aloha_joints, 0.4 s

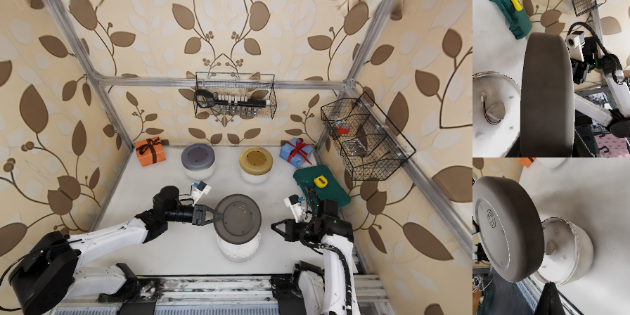R joints -20 46 39 -73 -57 -22, 156 -211 184, 37 76 -54, 30 -64 -71, 0. L joints -39 74 32 25 51 -52, 184 -13 213, -2 -98 -19, -42 -16 89, 35. Camera -117 -52 863, 66 -3 -75, -3 -100 2
[-0.687, 1.294, 0.561, 0.434, 0.882, -0.901, 0.38, -0.346, 0.803, 0.674, -1.271, -0.992, -0.379, 0.00]

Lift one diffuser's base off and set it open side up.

[-0.679, 1.202, 0.566, 0.424, 0.641, 0.008, 0.22, -0.341, 0.785, 0.658, -1.292, -0.956, -0.389, 0.00]
